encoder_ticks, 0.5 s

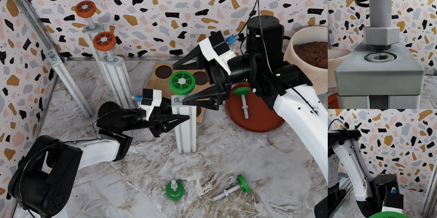R joints 21 106 101 -13 -84 -19, 343 4 391, -25 97 -4, 97 25 3, 87. L joints -22 111 53 78 63 -17, 352 5 250, 8 -98 16, -100 -8 0, 30. Camera 0 -10 853, 51 10 -85, 6 -100 -8
2284,3259,3196,1900,1096,1837,87,1792,3312,2648,2933,2762,1853,30

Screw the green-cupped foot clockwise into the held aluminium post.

2279,3276,3192,1916,1084,1851,88,1792,3312,2651,2922,2771,1857,0
